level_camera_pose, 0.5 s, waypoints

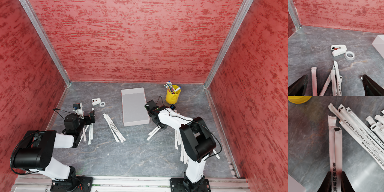R 140 830 466, 33 86 38, 69 4 -72, 14. L -358 798 512, 0 34 94, 100 -8 3, 90. Camera 894, 1 78 63, 100 -1 0
R535707367533586538569504428014 L411700378500534594600492503090

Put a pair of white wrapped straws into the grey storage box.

R534701368532586540575503434012
